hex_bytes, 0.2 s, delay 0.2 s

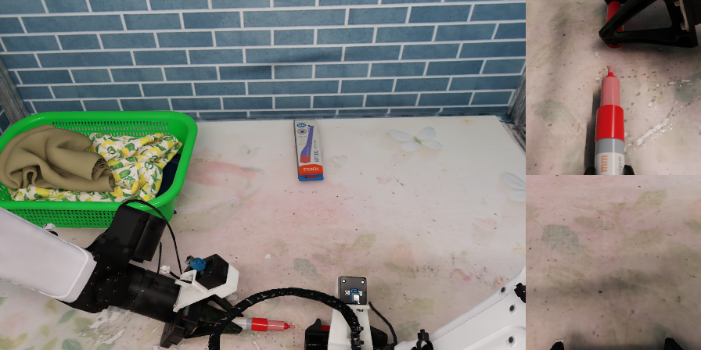R 88 550 284, 7 50 86, 100 0 -8, 57. L -62 554 300, 86 50 -7, -8 -1 -100, 16. Camera 571, -2 67 74, 100 4 0

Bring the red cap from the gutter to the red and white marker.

8538137CD7F686B7F837C800800800800800800FFF
